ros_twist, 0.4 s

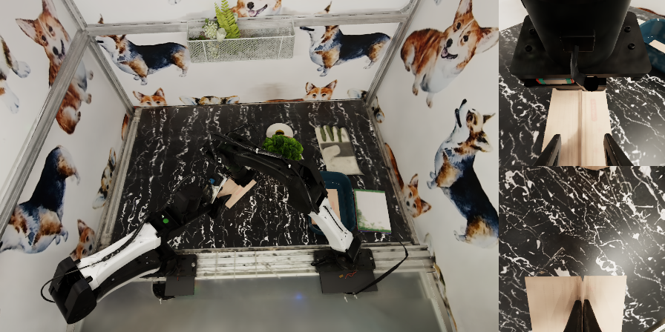R 273 34 116, 12 -15 -98, -70 -71 2, 2. L 206 100 153, 62 -60 -50, -70 -71 0, 40. Camera -191 1 983, 52 1 -86, -3 -100 -3

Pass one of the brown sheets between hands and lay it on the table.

right_twist: {linear: {x: -0.001, y: -0.001, z: -0.002}, angular: {x: -0.01, y: 0.00, z: 0.00}}
right_gripper: {position: 0.000}
left_twist: {linear: {x: 0.023, y: -0.025, z: -0.046}, angular: {x: -0.11, y: -0.10, z: 0.02}}
left_gripper: {position: 0.040}
